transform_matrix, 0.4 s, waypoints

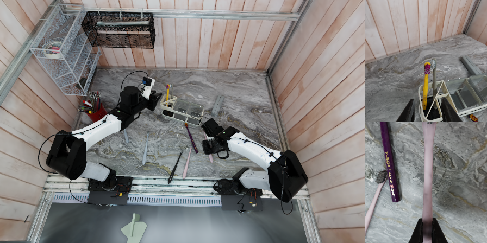R 172 -164 50, 19 16 -97, 26 -96 -11, 12. L 387 97 205, 78 -53 -35, -54 -84 7, 33. Camera -198 -47 961, 50 2 -87, 3 -100 0
right matrix: 0.946 0.263 0.192 0.172 0.234 -0.959 0.163 -0.164 0.227 -0.110 -0.968 0.050; gripper: 0.012
left matrix: 0.332 -0.537 0.776 0.387 -0.131 -0.841 -0.525 0.097 0.934 0.072 -0.349 0.205; gripper: 0.033

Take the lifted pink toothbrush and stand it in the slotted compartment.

right matrix: 0.855 0.355 0.378 0.185 0.235 -0.915 0.327 -0.157 0.462 -0.191 -0.866 0.085; gripper: 0.000
left matrix: 0.421 -0.592 0.687 0.335 -0.143 -0.791 -0.594 0.097 0.896 0.152 -0.418 0.253; gripper: 0.034
